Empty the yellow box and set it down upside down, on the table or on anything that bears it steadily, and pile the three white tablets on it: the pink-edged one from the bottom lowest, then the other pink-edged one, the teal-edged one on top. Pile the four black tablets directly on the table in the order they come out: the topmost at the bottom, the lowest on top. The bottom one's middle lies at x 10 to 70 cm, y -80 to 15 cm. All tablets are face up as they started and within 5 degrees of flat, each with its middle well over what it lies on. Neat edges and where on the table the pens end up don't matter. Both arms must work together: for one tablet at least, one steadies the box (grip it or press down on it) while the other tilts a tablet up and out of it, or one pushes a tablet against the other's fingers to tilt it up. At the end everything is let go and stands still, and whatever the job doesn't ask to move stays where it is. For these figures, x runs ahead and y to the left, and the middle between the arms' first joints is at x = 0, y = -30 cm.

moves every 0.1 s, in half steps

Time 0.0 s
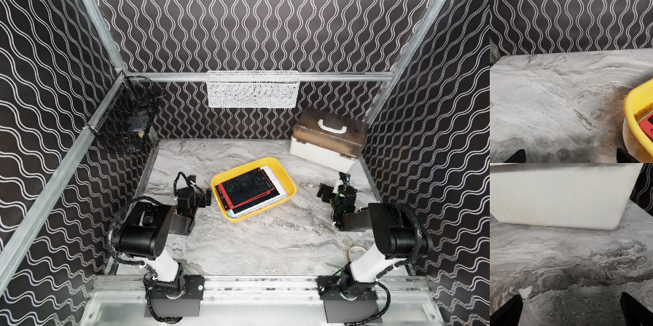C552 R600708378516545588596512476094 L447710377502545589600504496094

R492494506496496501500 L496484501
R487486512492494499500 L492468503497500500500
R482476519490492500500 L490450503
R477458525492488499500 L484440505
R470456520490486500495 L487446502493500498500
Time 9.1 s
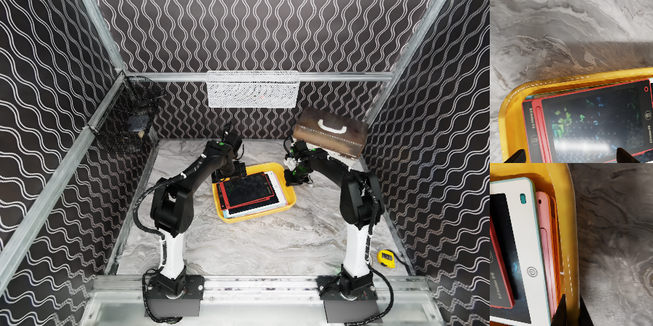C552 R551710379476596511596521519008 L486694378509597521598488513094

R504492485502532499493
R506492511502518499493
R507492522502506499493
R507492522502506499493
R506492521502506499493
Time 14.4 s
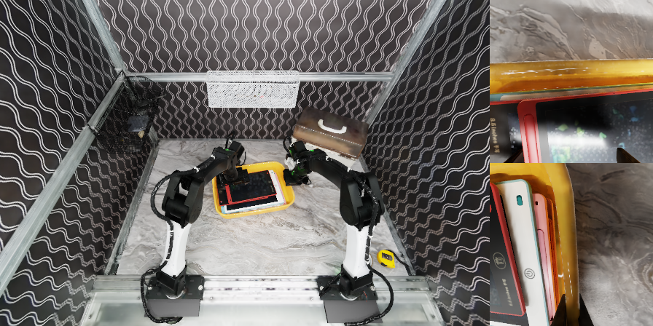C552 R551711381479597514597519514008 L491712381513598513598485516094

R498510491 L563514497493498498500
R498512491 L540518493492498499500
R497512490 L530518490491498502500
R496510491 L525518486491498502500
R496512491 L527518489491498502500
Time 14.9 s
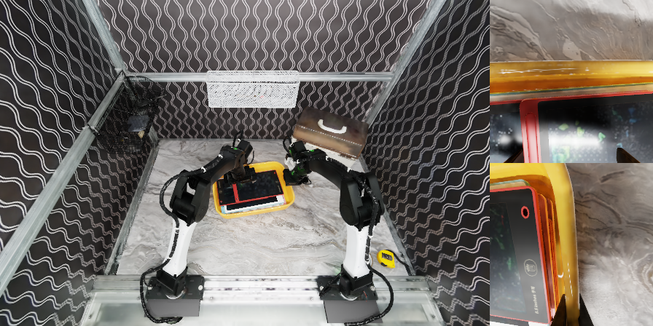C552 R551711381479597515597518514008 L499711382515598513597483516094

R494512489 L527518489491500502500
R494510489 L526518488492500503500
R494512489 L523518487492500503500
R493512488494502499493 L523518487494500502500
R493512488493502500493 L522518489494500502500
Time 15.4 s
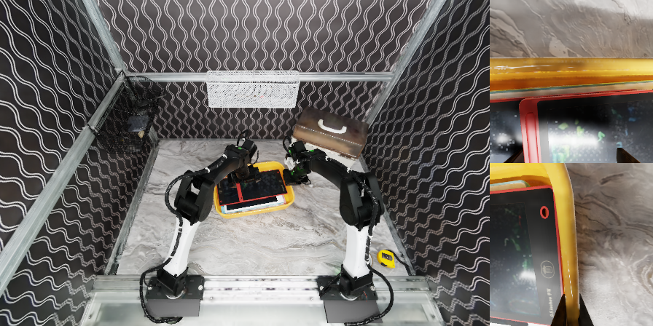C552 R550711382480597516597518514008 L503711383515598512597483516094

R493510488493502500493 L514518489494500502500
R495510486493502500493 L509518488494500502500
R495510486493502500493 L510518490494500502500
R495510486493502500493 L510518490494500502500
R495510486493502500493 L510518490
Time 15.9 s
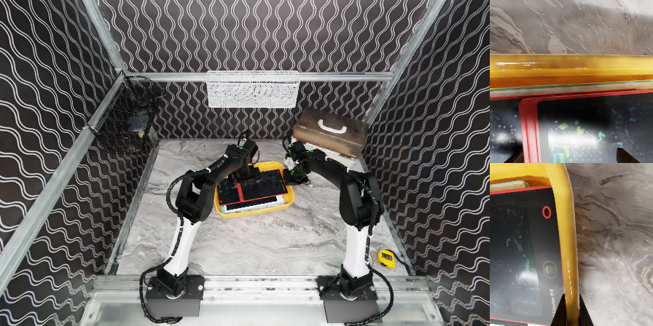C552 R550711382480597516597517514008 L503712382514598511597484517094

R495510486493500500493 L508518491
R495510486493500500493 L508514491
R495510486493500500493 L507512492
R495510486493500500493 L507512492
R495510486494500502493 L507512492
R495510486494500502493 L507512492
R495510486493500500493 L507510492
R495510486491500502493 L507512492
R495510486491500502493 L505510494
R495510486494500502493 L504510492
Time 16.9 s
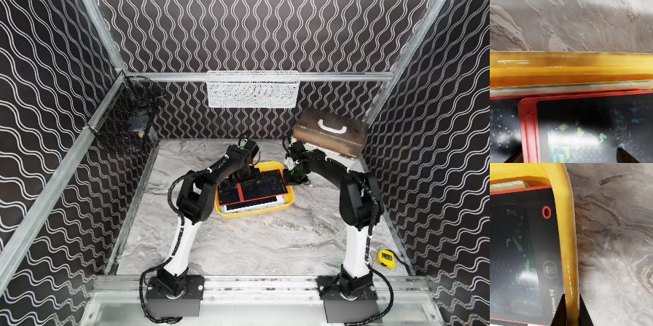C552 R550711382481597516597517514008 L503712382513599511597485518094

R495510486491500502493 L504510492
R495510486491500502493 L504510492
R495510486491500502493 L504510492
R495510486492500503493 L519486496509512488489
R495510486492500503493 L533462500519522478489
R495510486492500503493 L528446501534524472480
R495510486491500502493 L526432505547522467486
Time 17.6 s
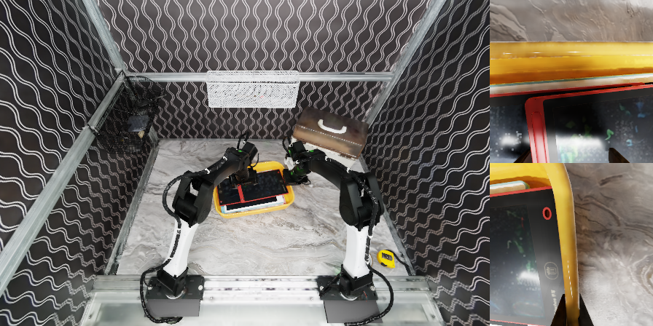C552 R550711382481597516598517514008 L502712380515598515598483513074

R494510485491500502493 L526426508549514465487
R495510486492500503493 L525422513545506466494
R495510486492500503493 L524416522543500467492
R494510485492500503493 L525410526542498466494
R494510485491500502493 L526402531539492458494
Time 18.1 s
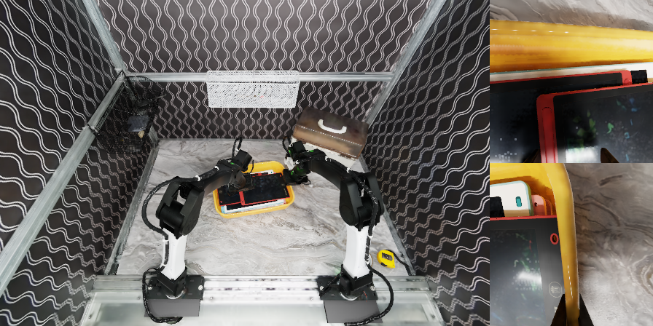C552 R550711382481597516598517514008 L501711377524593528596472509060

R495510486492500503493 L526394538537488449500
R495510486492500503493 L527384545535486441495
R494510485492500503493 L527376549536486438500
R494510485492500503493 L529366548538488431492
R494510485491500502493 L532358549542490426494
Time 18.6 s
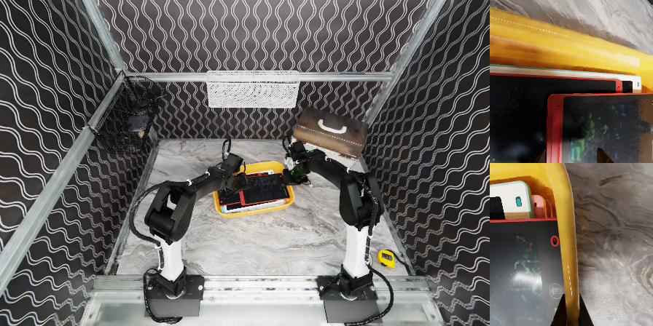C552 R550711382481597516598517514008 L499709377538585535586453520052

R494510485491500502493 L531352547546492422491
R494510485492500503493 L533346547550494420494
R494510485492500503493 L538348544551498421491
R495510484491500502493 L543348543552502423493
R495510484491500502493 L546348541553506425490
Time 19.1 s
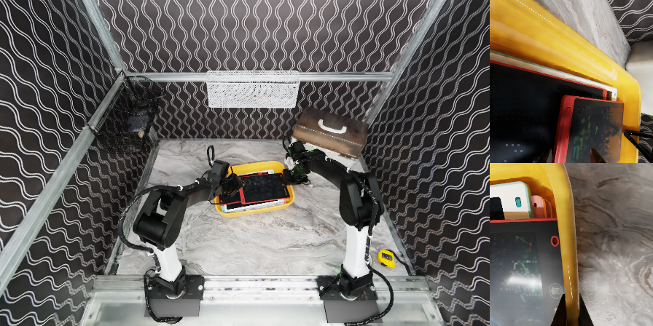C552 R551711383482597517598516513008 L497708378556569546566430527039

R494510482491500502493 L549346535555510423493
R493510480490498503493 L546356528554512432478
R490510480491496504493 L543370523551514441481
R487510477489496506493 L544384519546516455474
R485510476489494506493 L546402515540518467483
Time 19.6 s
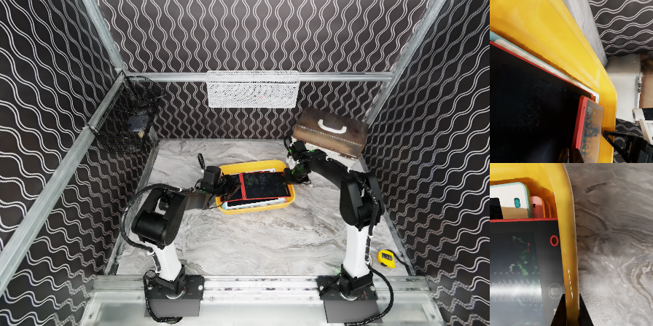C552 R553711384484597519598515510008 L496707380565553554548416526006

R482510473489492506493 L548404511538520474494
R479508473488492507493 L547404509535520476494
R479508473488492507493 L546402508535520476494
R479508473488492507493 L546402508535520476495
R479508473488492507493 L546402508533520477495
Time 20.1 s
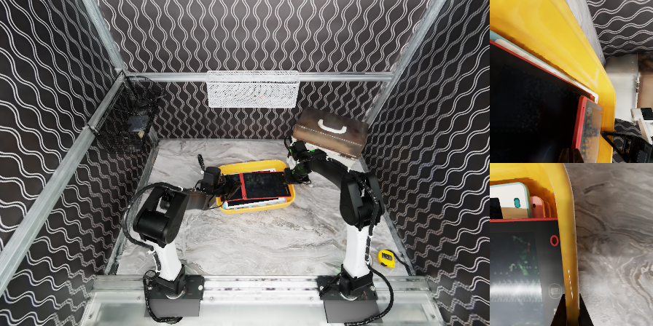C552 R553711384484597519598514510008 L497707380566552555547415525006

R479508473488492507493 L546402508533520477495
R478508471488492507493 L545402506533520477495
R479508473488492507493 L545402506533520477495
R479508473488492507493 L545402506533520477495
R479508473488492507493 L545402506533520477495
R478508471488492507493 L545402506533520477495
R478508471488492507493 L545402506533520477495
R479508473488492507493 L545402506533520477495
R478508471488492507493 L545402506533520477495
R478508471488492507493 L545402506533520477495
R478508471488492507493 L500500500500500500495
R478508471488492507493
R478508471488492507493
R478508471488492507493 L503496500
R478514471482488509493 L507490500511512502514
R478518471477484513493 L512484499520522503500
R479516473477484513493 L514480499526528501500
R479516473480486513493 L513472500527530499492
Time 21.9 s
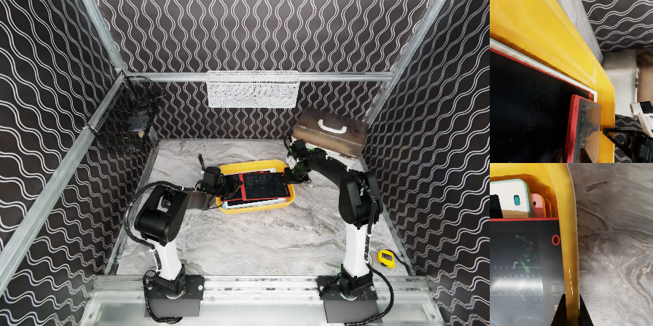C552 R552711384483597516598516511008 L498709379569551552549415519017

R481518472483488510493 L516458501523524487500
R484518472484488509493 L508426514527510477504
R485518471484488509493 L507408520528504471510
R485518471483488508493 L504406519525500471508
R487518472483488508493 L501412522522496476505
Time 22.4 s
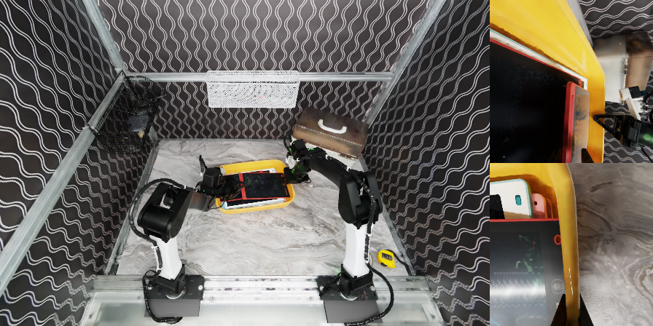C552 R552711384482597516598517512008 L502706378578541547540409513022

R487518472483488508493 L501418522521494481500
R488518474486488508493 L505420524519492488500
R488518474485490506493 L511422524520492493500
R489518473485490506493 L517422525520492497500
R489518473485490506493 L522418526523494500500
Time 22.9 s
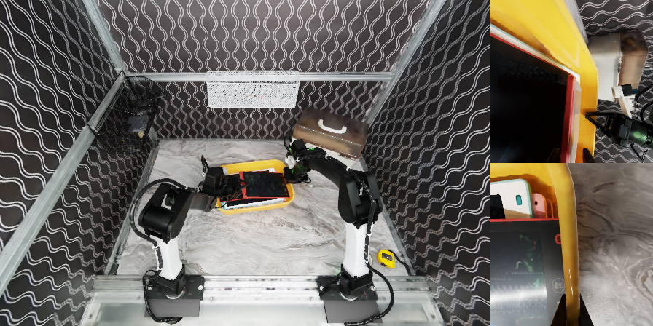C552 R551711384481597516598517512008 L506704377580539545536408515025

R489518473485490506493 L510420533524492502500
R489518473485490506493 L496422538524488502500
R489518473485490506493 L493422538524488505500
R489518473485490506493 L492422536525488503500
R489518473485490506493 L491420534527490502489
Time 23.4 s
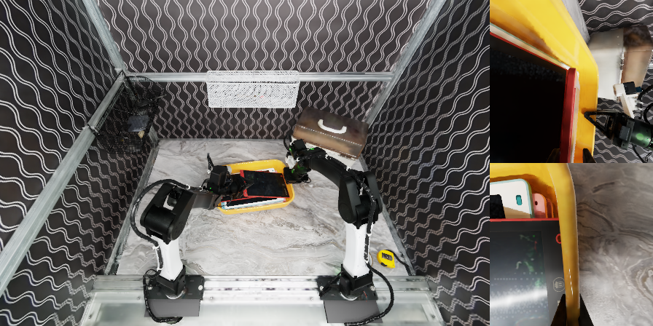C552 R551711384481597516598518512008 L510703377580542544539409516023

R489518473485490506493 L488422534530490500489
R489518473485490506493 L484426535530490500479
R489518473485490506493 L482428536532492499485
R489518473485490506493 L479442531523490500494
R489518473485490506493 L477456525517488502500
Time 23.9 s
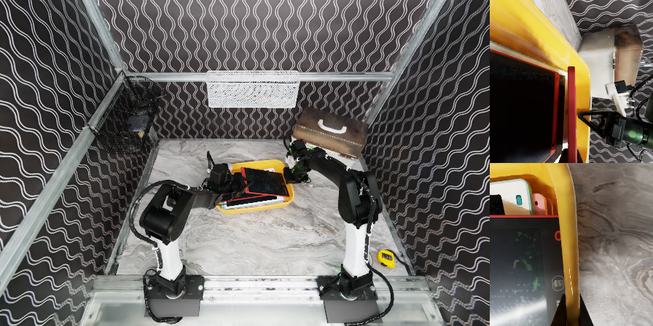C552 R551711384481597515598518512008 L511700378581539545538408511005

R489518473485490506493 L478456524517488502500
R489518473485490506493 L477456525517488502500
R489518473485490506493 L475456527517488502496
R491518472485490506493 L477456525517488502496
R491518472485490506493 L481456522517490502496
R492518473485490504493 L483460520516492501496
R492518473485490504493 L488466517514496499496
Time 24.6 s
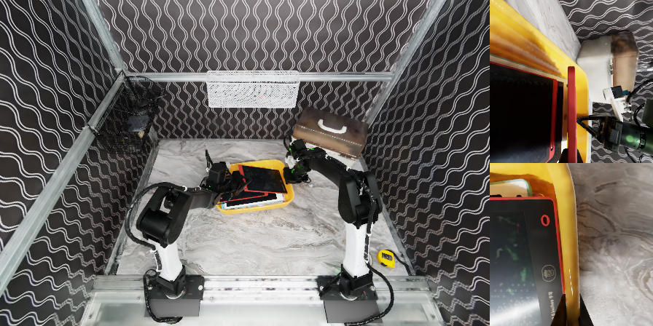C552 R551711384480597515598518512008 L508697380577539550540409510005

R492518473485490504493 L496474511510500497496
R492518473486490505493 L504482505508502497496
R492518473486490505493 L507486502508502497496
R492518473485490504493 L507486502506502495496
R494518472485490504493 L506488501505502496496
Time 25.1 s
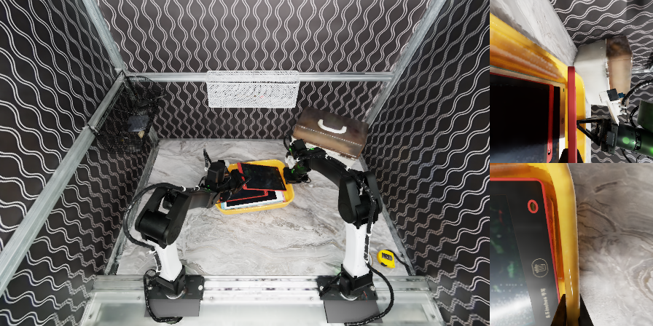C552 R551711384480597515598518512008 L507695381577537552539408507005

R494518472485490504493 L504492499
R492518473485490504493 L504496499
R492518473485490504493 L505498496
R493518475485490504493 L503498498
R493518475486490505493 L503498498
R493518475486490505493
R493518475486490505493
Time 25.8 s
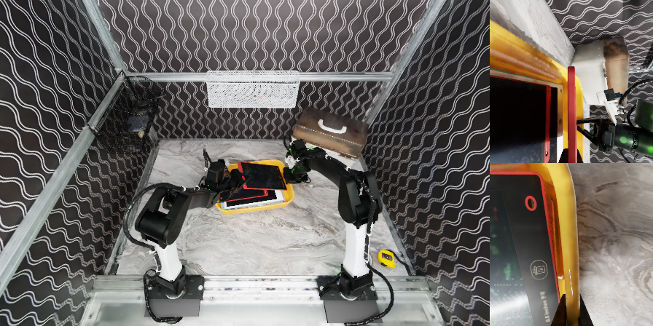C552 R551711384480597515598519512008 L508695381578536552539408506005

R492518473485490504493
R494518472485490504493
R494518472485490504493
R493518475485490504493 L475486497500500493496
R493518475485490504493 L451472495500500487496
R493518475485490504493 L418452487502500473496
R493518475487490502493 L397442483503500460496
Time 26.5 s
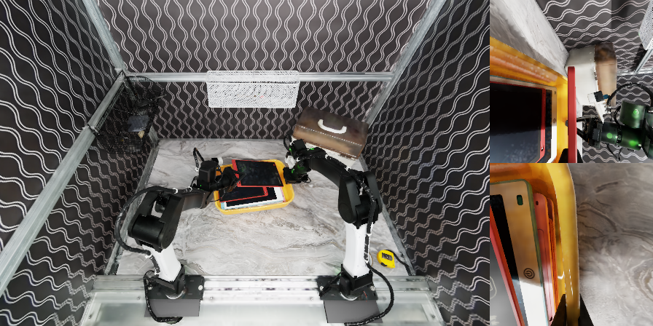C552 R551711384479597515597519512008 L499688381580529553531405505005

R493518475487490502493 L392442487505496456496
R493518475487490502493 L397440490506492455496
R493518475485490504493 L406460506507480467496
R493518475485490504493 L410478518505468476496
R493518475487490502493 L413498531504458485496
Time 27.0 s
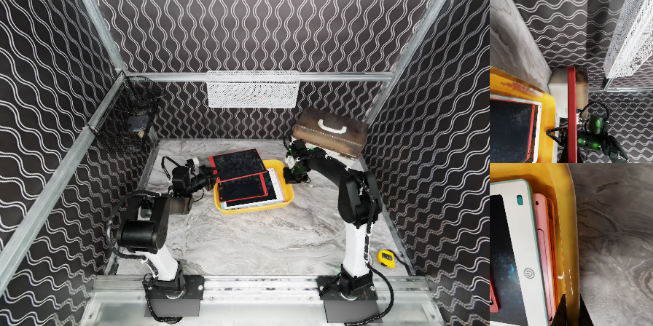C552 R551711384479597515597519512008 L478680383576509564510401503005

R493518475487490502493 L410514540500450490496
R493518475487490502493 L405526550498444494496
R493518475487490502493 L398538555496440495496
R495518474487490502493 L397552556493438498496
R495518474487490502493 L393562554490436497496
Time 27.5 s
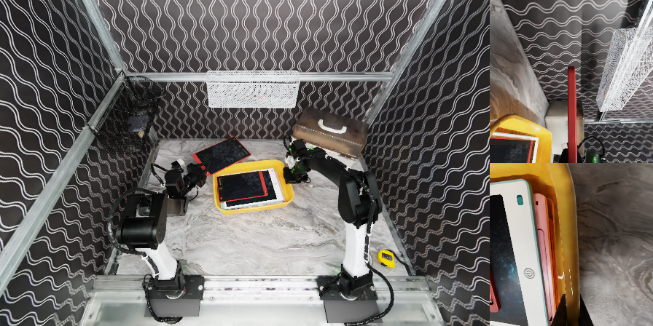C552 R551711384479597515597519512008 L463680391554505584506400502005

R495518474485490504493 L391562552490434497496
R495518474485490504493 L390560551492434499496
R495518474485490504493 L389558552492434499496
R495518474487490502493 L387552553494432499496
R497514477485490514493 L385550557496432501496
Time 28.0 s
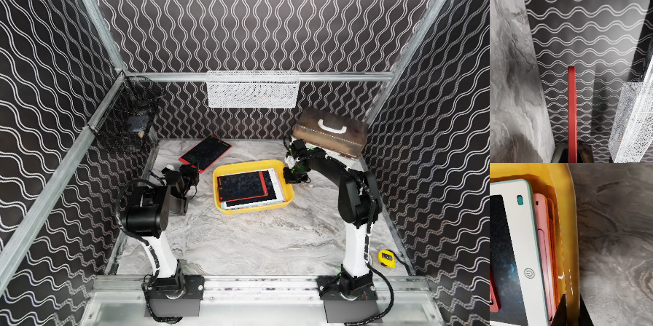C552 R551711384479597515597519512008 L446689400522509597504400508005

R502510476484490525493 L383550554497432502496
R506514475480490540493 L398582545488442504496
R513518475479490551493 L414612532482450506496
R521522479478492554493 L440620517479464506496
R522524476479492559492 L459612506479476506496
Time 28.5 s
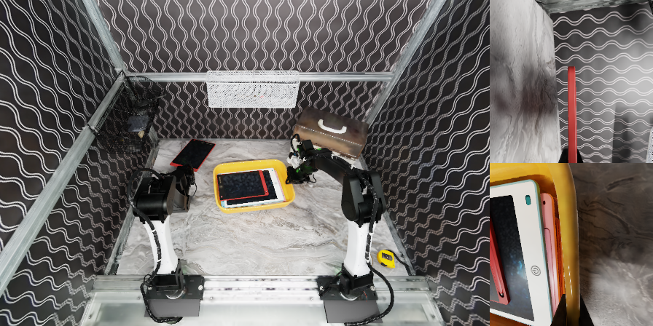C552 R551711384459591511591540513009 L433704408496517598504402517005

R522526476479494561492 L473582501488484504496
R520526477478496564492 L481560502496490505496
R519526478479496561492 L484544502490492507516
R517526477479496559492 L484536499483492508516
R515524476482498549492 L484536492471492512526
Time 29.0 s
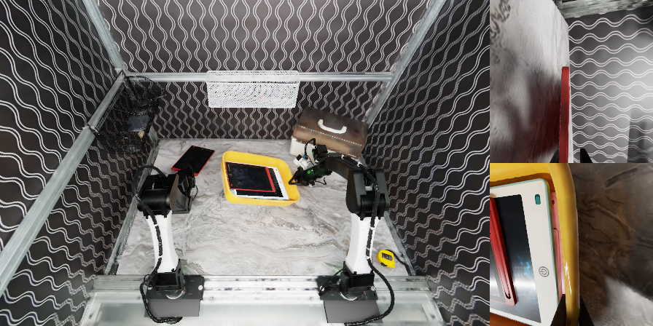C552 R555713385430572505572569511009 L432711409493521597504402522023

R515524476483498538492 L484542485461492515514
R509518476486498518492 L482546473454494515513
R506512475488498504492 L482554466449494516507
R501504474492498483492 L480562450445494517500
R498498474494496469492 L476568438442494516500
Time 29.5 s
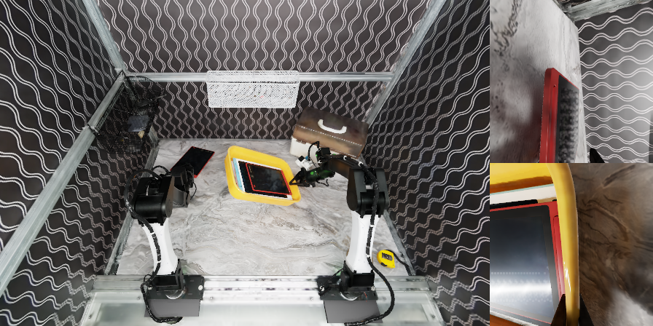C552 R555714385425566505566574510009 L431711406491538592510408538039

R495494474496496455492 L471558419445494517506
R492490473499498448492 L468550404448494514506
R493486475497498447492 L465538401448494514508
R497486477499500448493 L466532405448494514505
R503486478498500451493 L499500416450506517511
